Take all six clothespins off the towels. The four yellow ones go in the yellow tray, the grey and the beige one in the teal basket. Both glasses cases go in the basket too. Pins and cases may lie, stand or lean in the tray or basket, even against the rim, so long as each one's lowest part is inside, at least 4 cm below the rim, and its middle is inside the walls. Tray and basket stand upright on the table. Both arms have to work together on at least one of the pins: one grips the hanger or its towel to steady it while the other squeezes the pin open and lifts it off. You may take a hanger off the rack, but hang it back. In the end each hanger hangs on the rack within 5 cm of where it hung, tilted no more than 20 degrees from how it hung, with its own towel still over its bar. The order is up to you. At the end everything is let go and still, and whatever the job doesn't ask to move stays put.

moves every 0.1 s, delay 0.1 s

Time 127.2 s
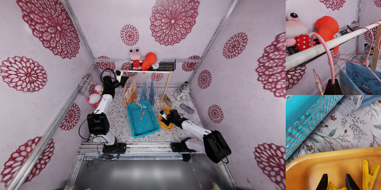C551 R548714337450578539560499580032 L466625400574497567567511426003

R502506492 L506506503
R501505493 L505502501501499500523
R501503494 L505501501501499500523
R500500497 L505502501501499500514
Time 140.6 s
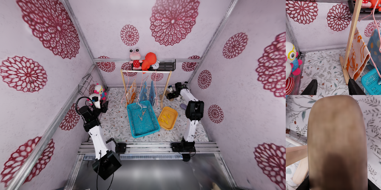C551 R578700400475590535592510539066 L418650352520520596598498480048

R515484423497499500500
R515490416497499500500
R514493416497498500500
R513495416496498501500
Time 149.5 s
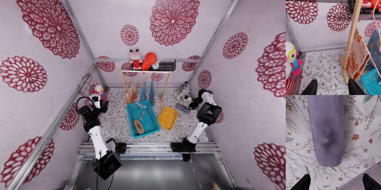C551 R631705369490599507567501574077 L418650352520520596598498480048

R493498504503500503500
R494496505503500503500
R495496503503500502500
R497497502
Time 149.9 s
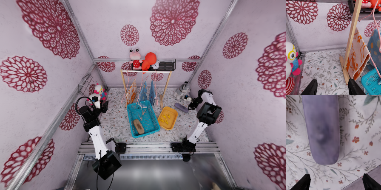C551 R630706370488599509567502574077 L418650352520520596598498480048

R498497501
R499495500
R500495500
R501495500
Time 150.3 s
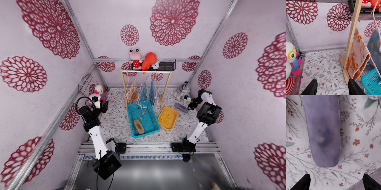C551 R629706370487599509566502575077 L418650352520520596598498480048

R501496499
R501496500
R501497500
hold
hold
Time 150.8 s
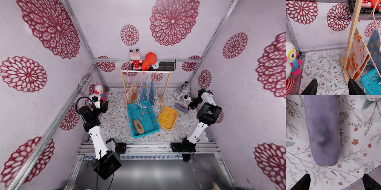C551 R629705370487599510566501575077 L418650352520520596598498480048

hold
R491503503499499500500
R481505507499498500500
R469508512499497500500
R462512514500497500500
R468517512
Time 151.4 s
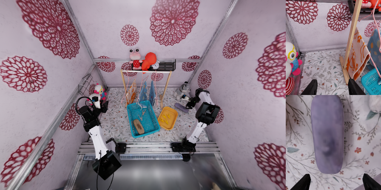C551 R620706373486599509563502578077 L418650352520520596598498480048

R477521510500500499500
R491523509
R499524508
R502523505
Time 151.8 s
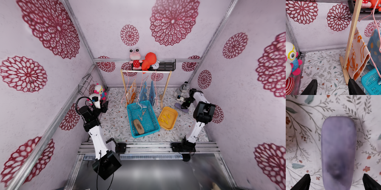C551 R613712375486599509562501578077 L418650352520520596598498480048

R502524504
R502523503
R502524503
R501524501
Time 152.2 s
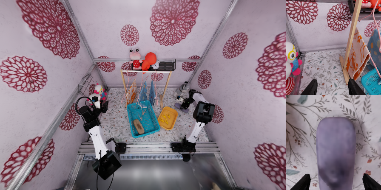C551 R614714376487598512563499578077 L418650352520520596598498480048

R501523501
R500524500497500500500
R500525499497500500500
R500526499496500500500
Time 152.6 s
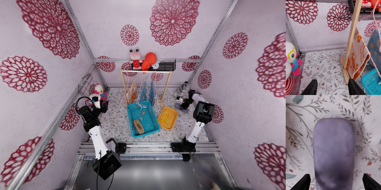C551 R614716377487598513563498578077 L418650352520520596598498480048

R500524499496500500500
R500520499496500500500
R500518498497500500500
R501517498496500500500
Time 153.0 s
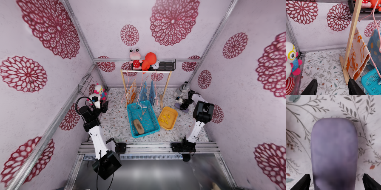C551 R613718377487598513562498578077 L418650352520520596598498480048

R501516497496500500500
R501515498496500500494
R501513498497500500494
R501508499498500500488
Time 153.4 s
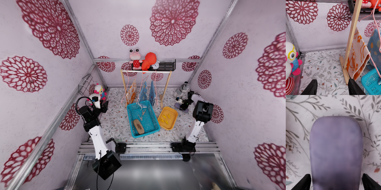C551 R613722376487599509563501578072 L418650352520520596598498480048

R501502500500500500488
R500500500500500500488
R500500500500500500488
R500500500500500500494
